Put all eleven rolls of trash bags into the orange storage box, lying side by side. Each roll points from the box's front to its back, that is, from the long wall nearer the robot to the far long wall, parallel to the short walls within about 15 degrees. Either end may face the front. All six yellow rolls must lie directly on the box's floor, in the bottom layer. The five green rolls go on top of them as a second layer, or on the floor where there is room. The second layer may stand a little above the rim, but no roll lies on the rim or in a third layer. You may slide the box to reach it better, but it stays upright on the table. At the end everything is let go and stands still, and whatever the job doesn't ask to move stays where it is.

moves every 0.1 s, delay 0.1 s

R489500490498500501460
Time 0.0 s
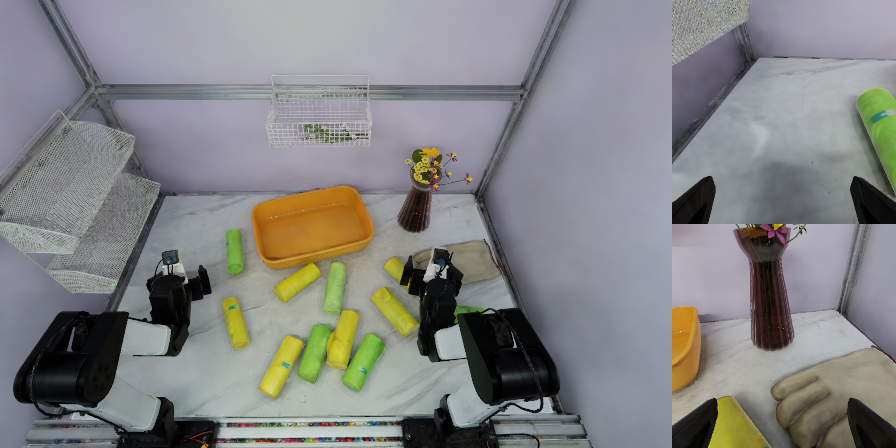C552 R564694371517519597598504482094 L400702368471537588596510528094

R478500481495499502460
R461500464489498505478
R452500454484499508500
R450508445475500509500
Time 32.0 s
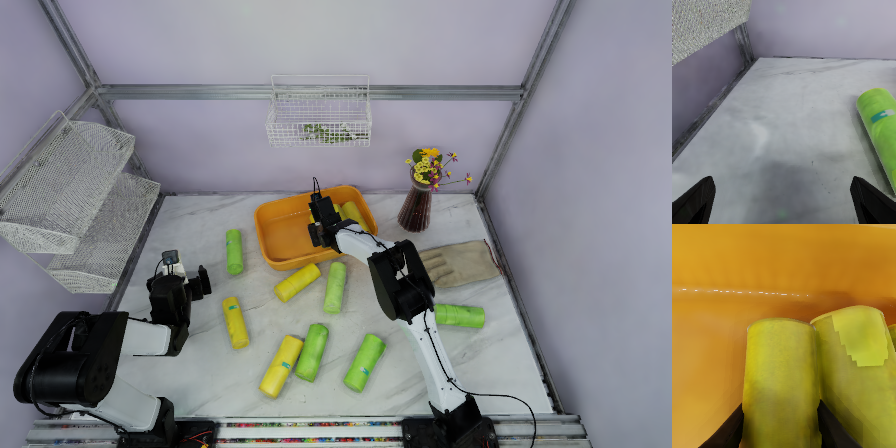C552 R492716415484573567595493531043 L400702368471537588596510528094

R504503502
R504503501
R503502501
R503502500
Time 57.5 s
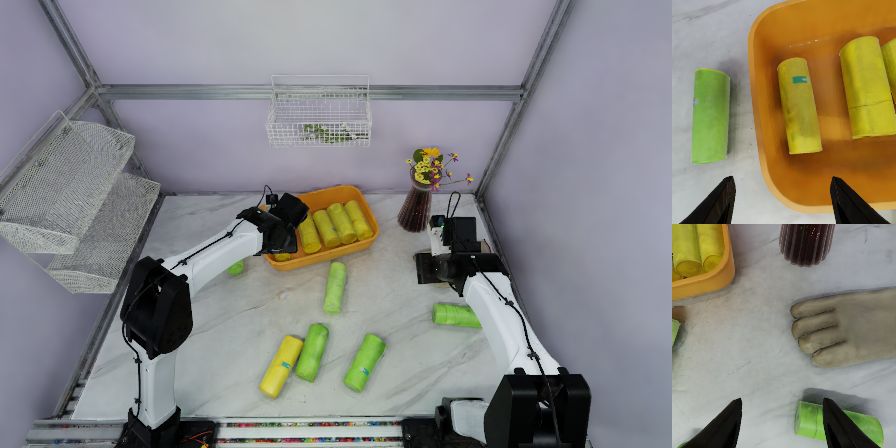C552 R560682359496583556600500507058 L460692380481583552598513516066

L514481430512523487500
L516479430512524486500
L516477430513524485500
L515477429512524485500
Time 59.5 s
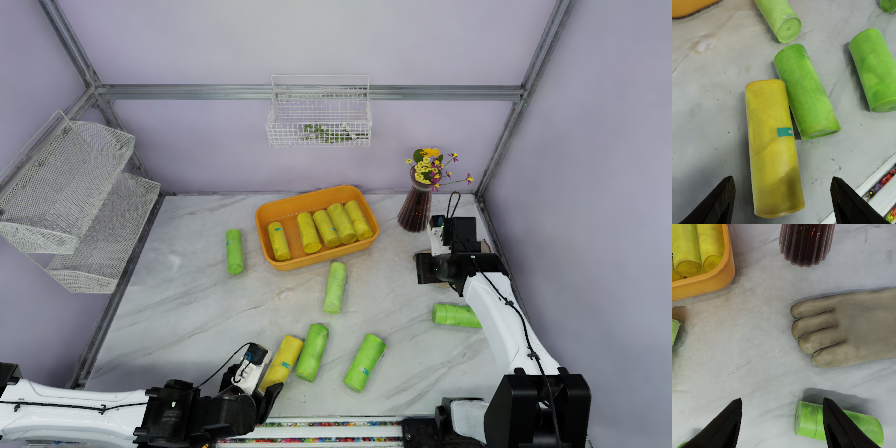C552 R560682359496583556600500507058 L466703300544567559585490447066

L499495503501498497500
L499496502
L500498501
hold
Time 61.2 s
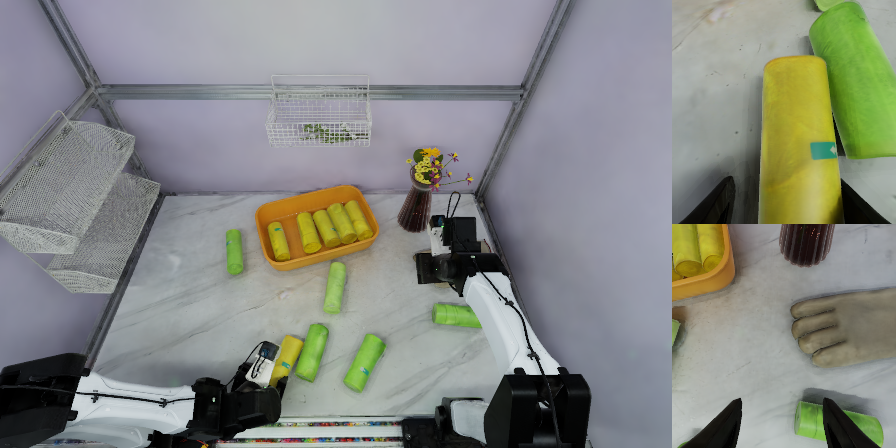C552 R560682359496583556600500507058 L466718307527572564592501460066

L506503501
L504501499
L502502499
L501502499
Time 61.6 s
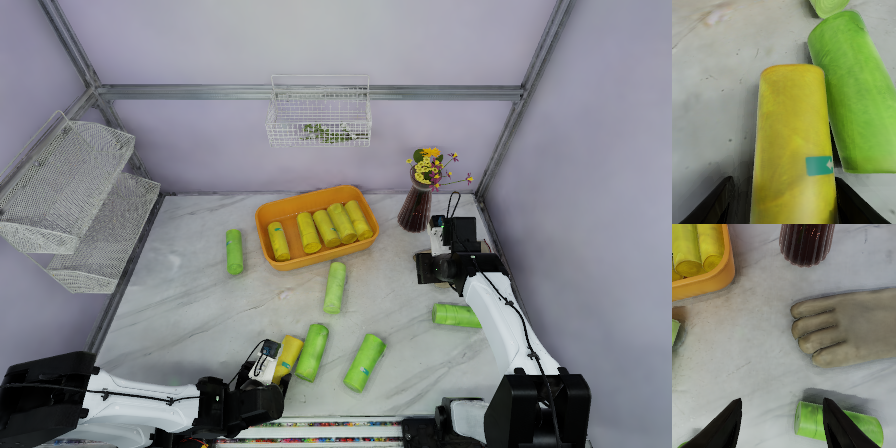C552 R560682359496583556600500507058 L468718308528571564592499461066

L501503499
L500503499
L501502499
hold
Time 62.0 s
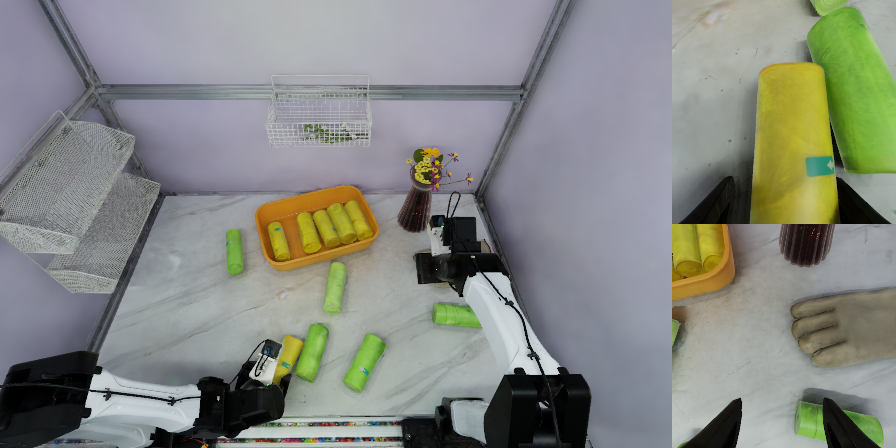C552 R560682359496583556600500507058 L468719308528571564592501460066

hold
hold
hold
L501500499500500500467
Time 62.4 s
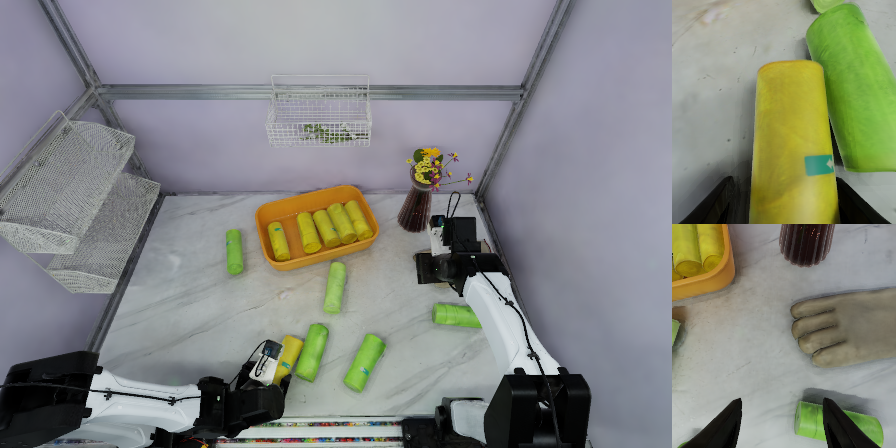C552 R560682359496583556600500507058 L468719308528572564591501459066

L501500500500500500467
L501499500500499500482
L501499500500499500494
L500484500500499500476
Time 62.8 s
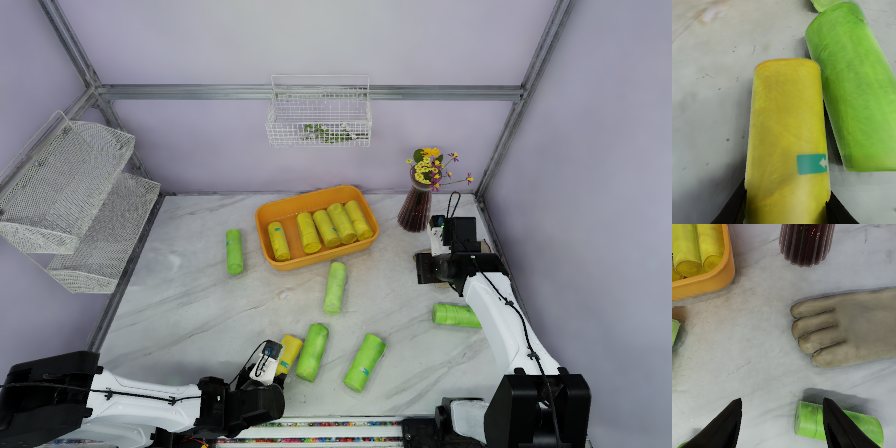C552 R560682359496583556600500507058 L468719308528572564591501459041

L500470500500500500476
L500445506501498499476
L500429512501495498490
L496433532501491500490
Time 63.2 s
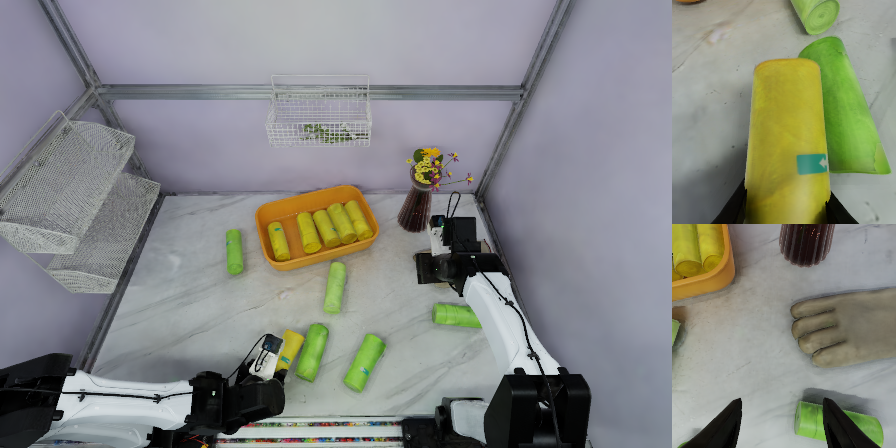C552 R560682359496583556600500507058 L470708309529571564592498460040

L491446548501488503490
L488471564500485505490
L493485569500486504490
L500494574501486502490
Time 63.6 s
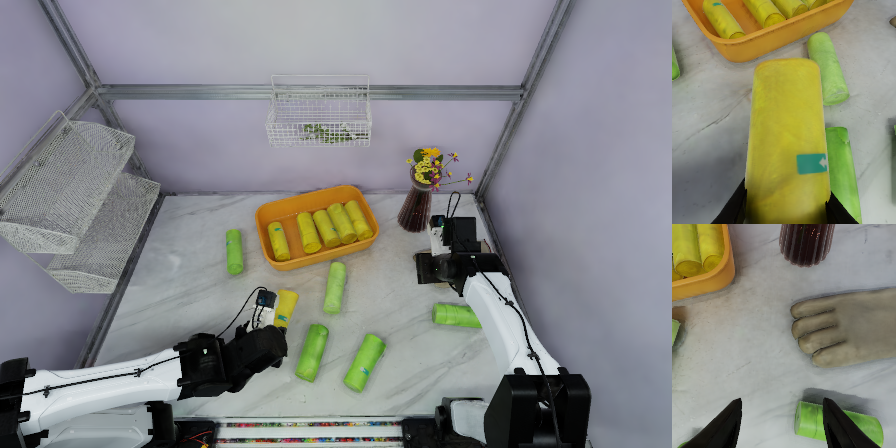C552 R560682359496583556600500507058 L468691326518570569597497478040

L507493577503485497490
L513488581506484494490
L514485584508483492490
L513485586508482492490
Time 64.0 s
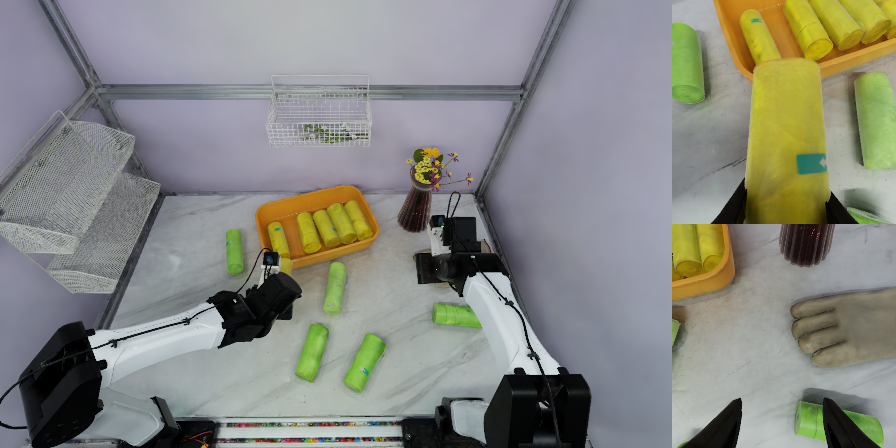C552 R560682359496583556600500507058 L467694350501572569600501497040

L510486586508481492490
L507489583508481493490
L504491579507482494490
L501496569506484496490
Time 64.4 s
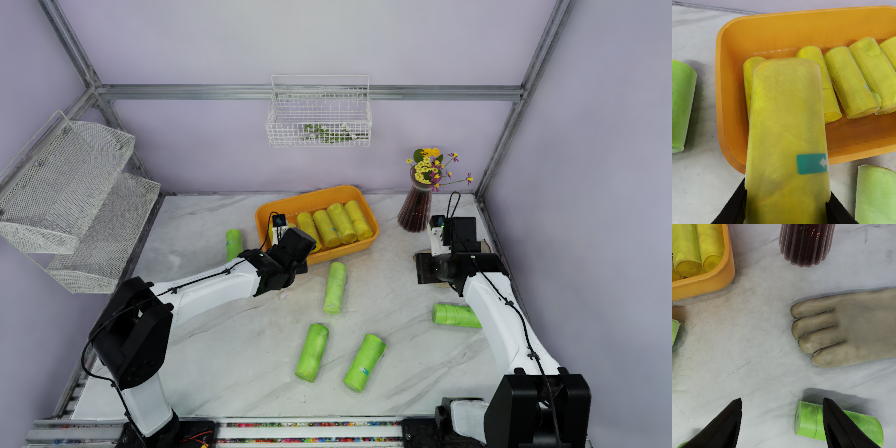C552 R560682359496583556600500507058 L472693378492569572599495516040

L498499560505486498490
L496507547503489500490
L496512540502491501490
L495523528499493503490
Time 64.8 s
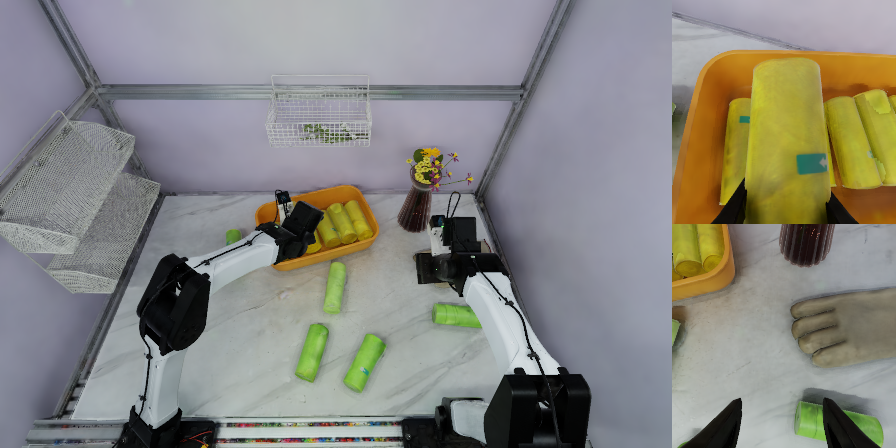C552 R560682359496583556600500507058 L473696399486568572596491528040

L495531519496495505490
L495536509495496506490
L495536504495497506490
L495529502496497505490
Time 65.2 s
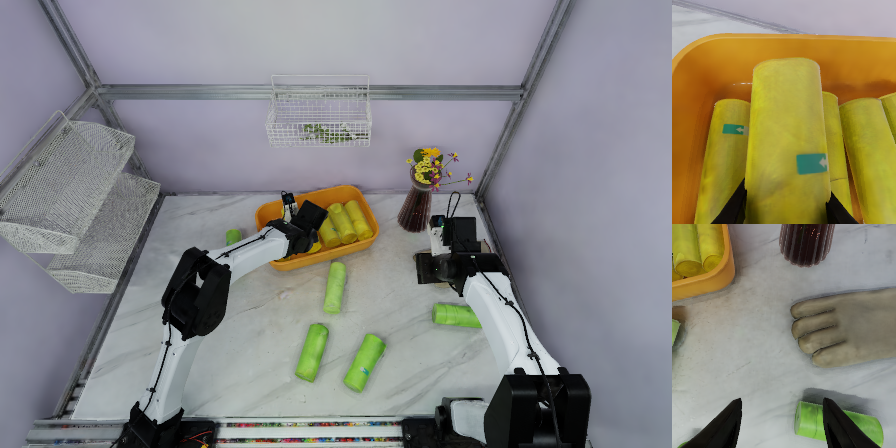C552 R560682359496583556600500507058 L473708403481572567595497530040

L496521503498497504490
L497514504500498503490
L497519502500498503490
L496517501500498502490
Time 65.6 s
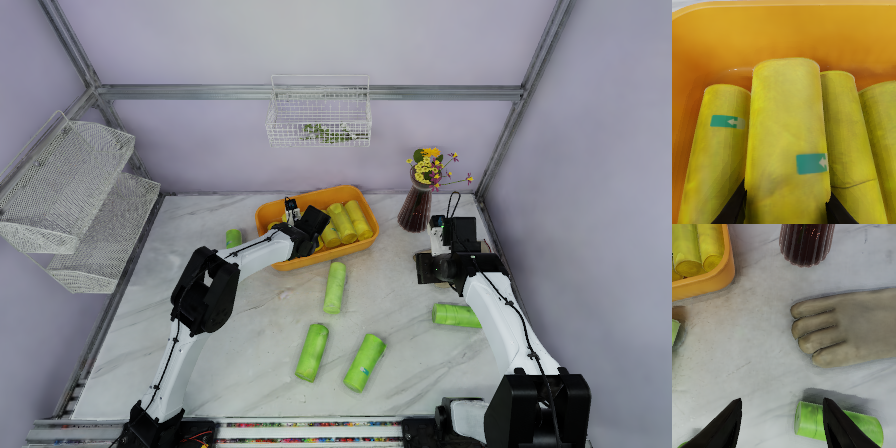C552 R560682359496583556600500507058 L473713403479573565595500531040

L497511502
L498503503
L498501503
L498501503
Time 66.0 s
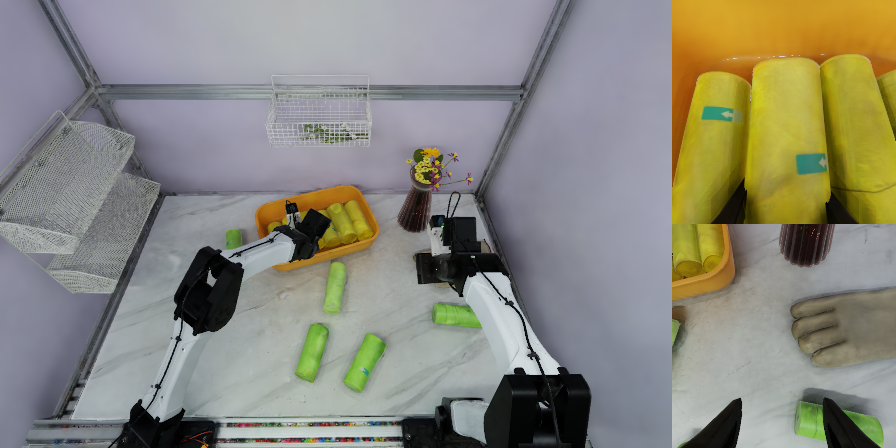C552 R560682359496583556600500507058 L473716403478573564595502531040

L498502503
L498502502
L497502502
L497503500
L498503500
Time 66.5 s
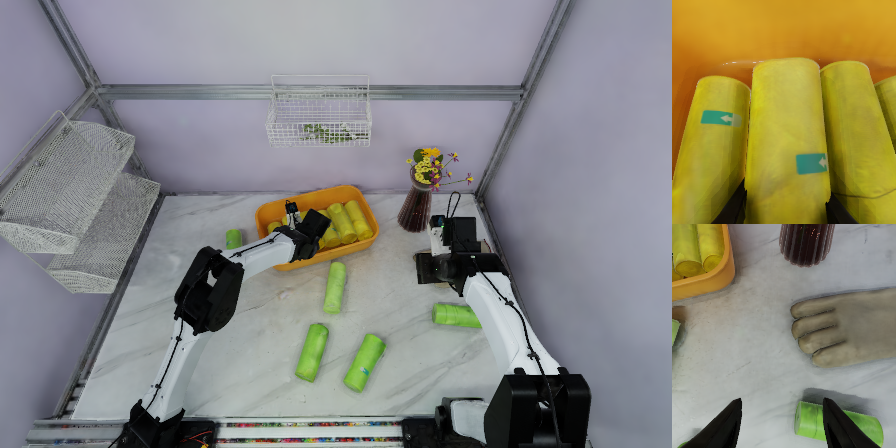C552 R560682359496583556600500507058 L473716404477572566595501532040

L498502499
hold
hold
hold
L499500499499500501516
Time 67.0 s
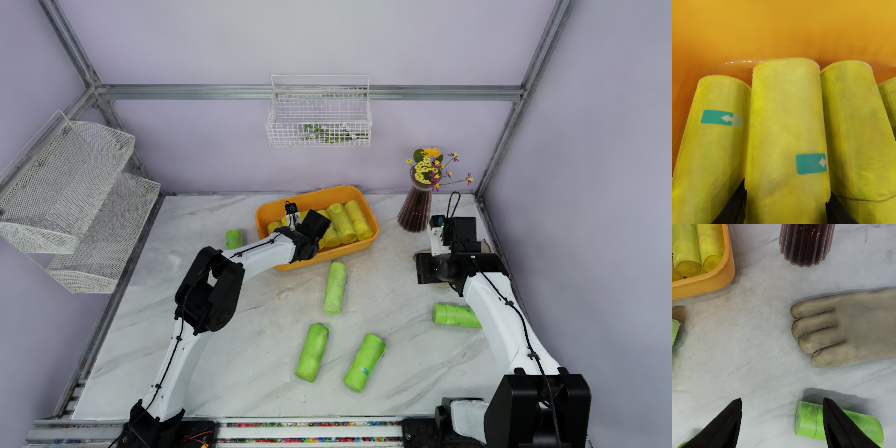C552 R560682359496583556600500507058 L472716404477572566595501532040

L499500499499500501516
L500499499499500501513
L502498499
L502483499
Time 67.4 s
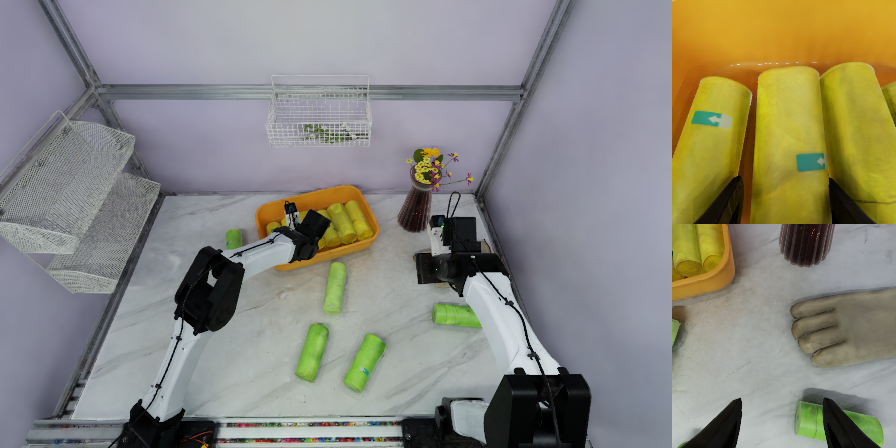C552 R560682359496583556600500507058 L472716404476571566594502533054

L502468499
L497442496500502499500
L492419494502503498500
L470415482504506497500
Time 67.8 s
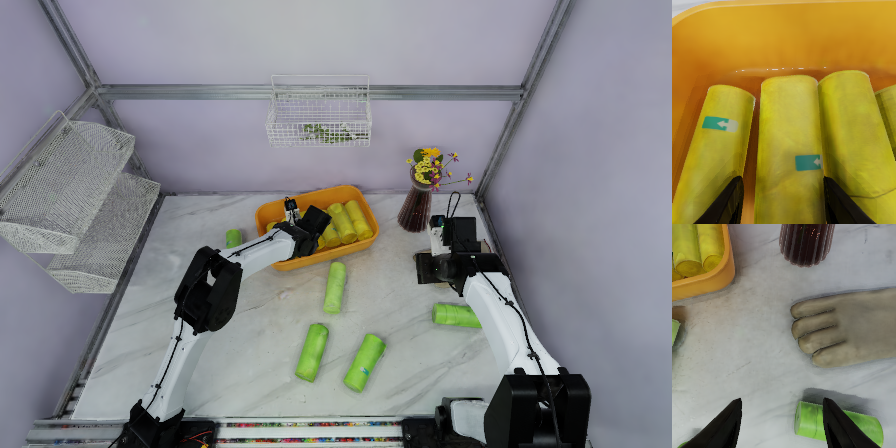C552 R560682359496583556600500507058 L471712403474572564594504533054

L452415475507508495500
L434441465508510494516
L432465466509512493516
L441487471510513494509
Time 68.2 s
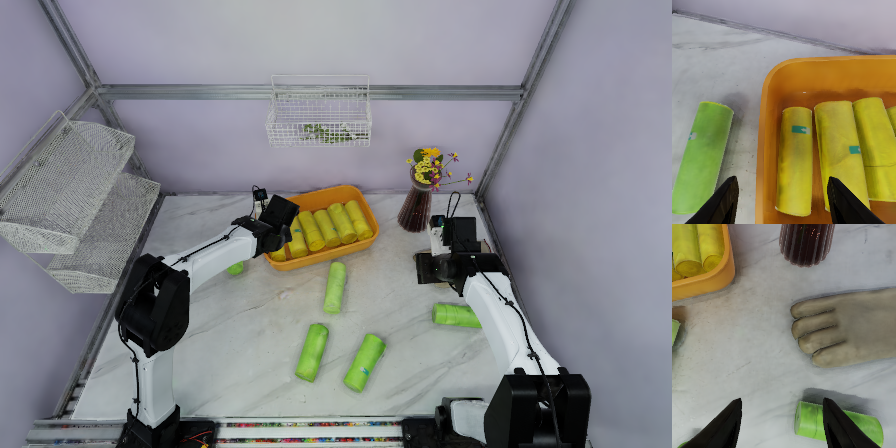C552 R560682359496583556600500507058 L448693391478571567595501531070

L452494477510515494500
L469496489509514494500
L479497498508512494500
L495497509507510495500
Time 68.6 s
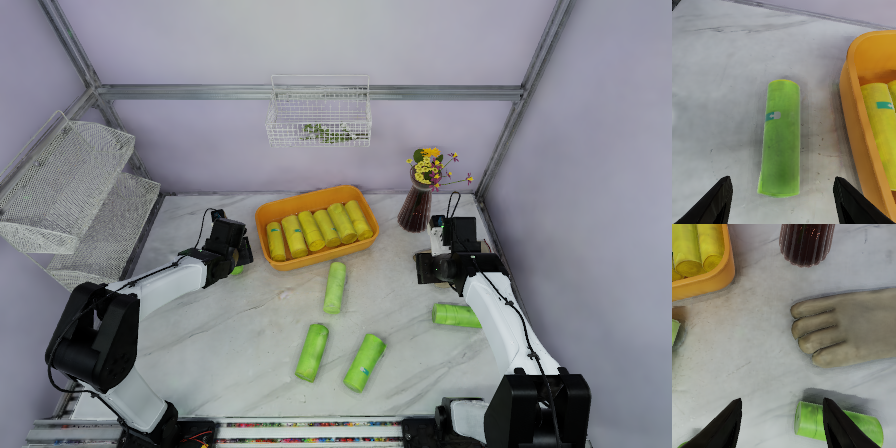C552 R560682359496583556600500507058 L428699382482571568597499526070

L505501511504509496500
L511495511504508497500
L511496508503506498500
L509495506503505498500
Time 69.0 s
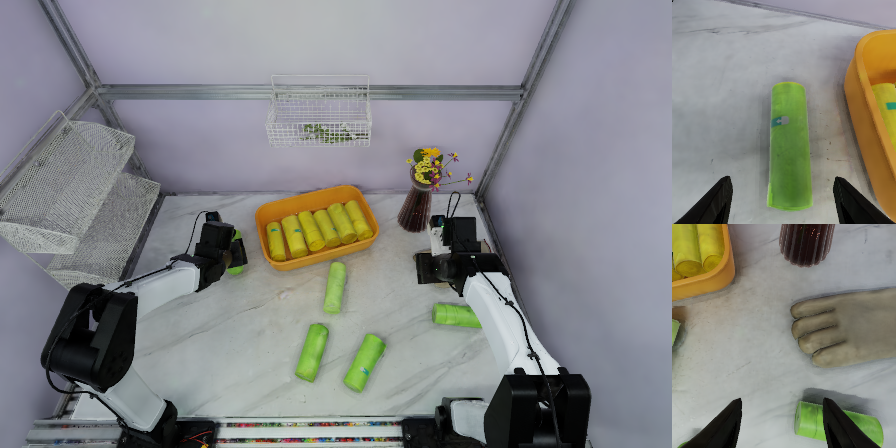C552 R560682359496583556600500507058 L427701383486571569597498522070

L508493506503504498500
L508493505503504498500
L508494505502504498500
L507494504502504498500
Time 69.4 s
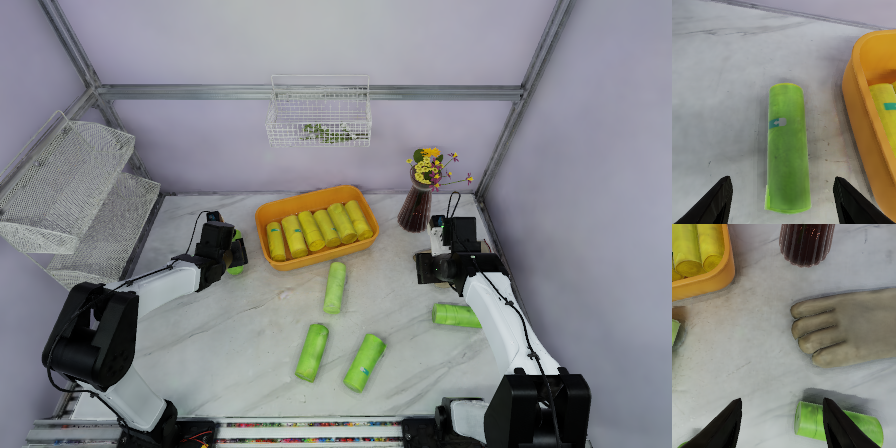C552 R560682359496583556600500507058 L428701384487570570598497521070

L506495503502503498500
L504495503
L502495502
L501496501
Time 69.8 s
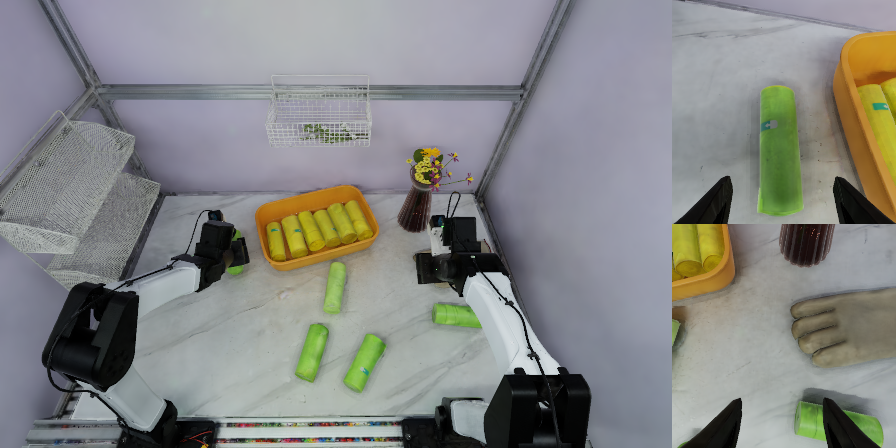C552 R560682359496583556600500507058 L429700385490570571598495519070

L500497501
L500497501
L500497501
L500497500
L500497501
L499497500
L499497500
L499497501
L500497500
L500497501
L500497501
L500497500
L500498500
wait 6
L499511503498499501500
L498522507495498501500
L497536511492498502500
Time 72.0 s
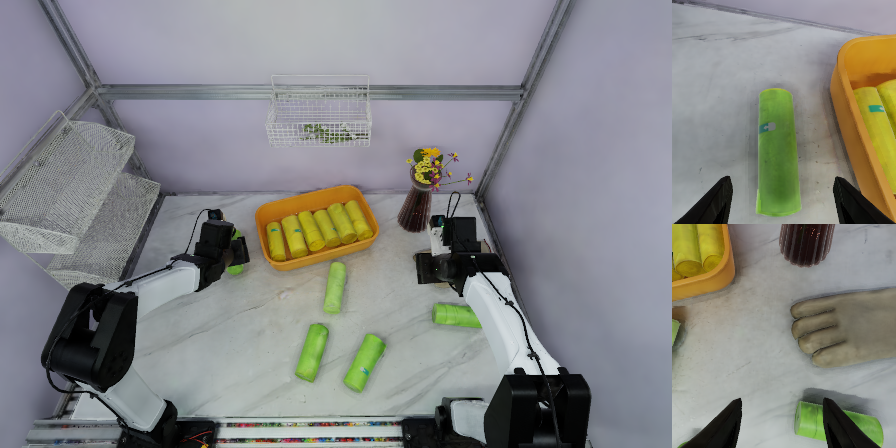C552 R560682359496583556600500507058 L430699386491569572598494518070

L495550513488497503500
L493554509487496504500
L491549507488496503500
L491539504491497503500
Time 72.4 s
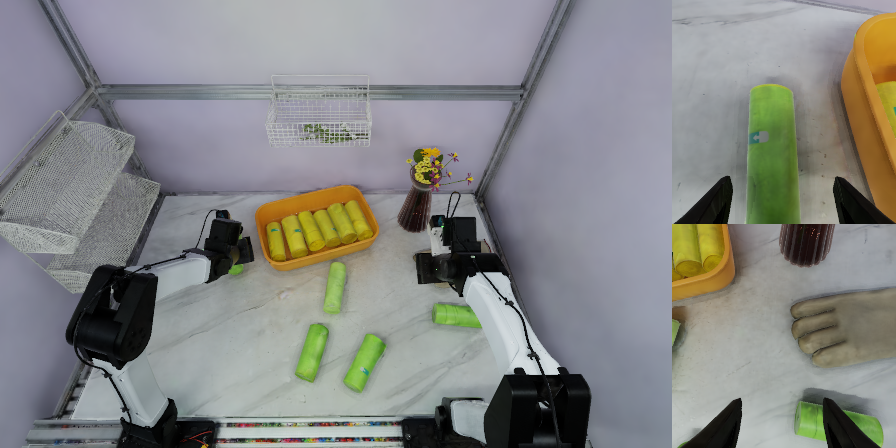C552 R560682359496583556600500507058 L430709390489574567598498520070

L491534502493497502500
L492528498494498502500
L494523497495498502500
L495518497496498501500
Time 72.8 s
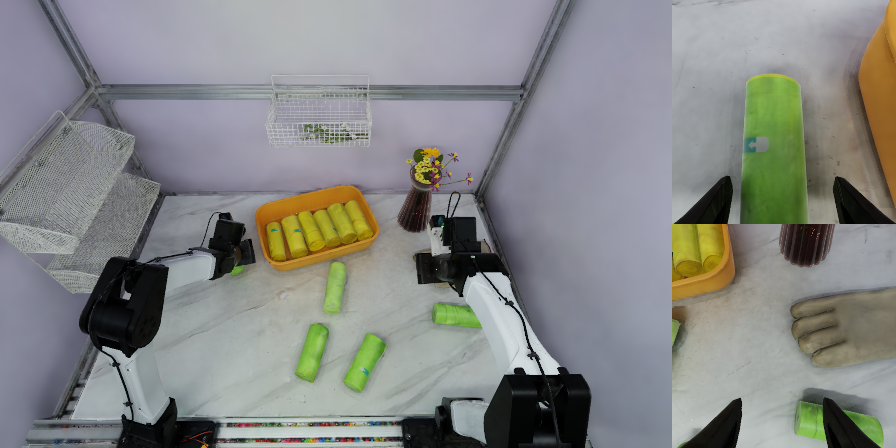C552 R560682359496583556600500507058 L429714392487576564598499521070

L495517498496498501500
L495517498496498501500
L495517498496498501500
L495516496496499501500
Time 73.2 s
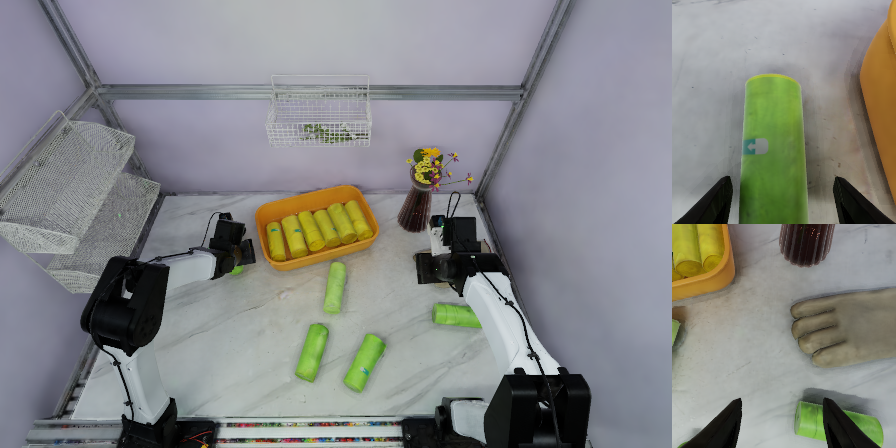C552 R560682359496583556600500507058 L429715392487576563598499521070

L496511497497499501500
L497505498
L499502498
L500502498
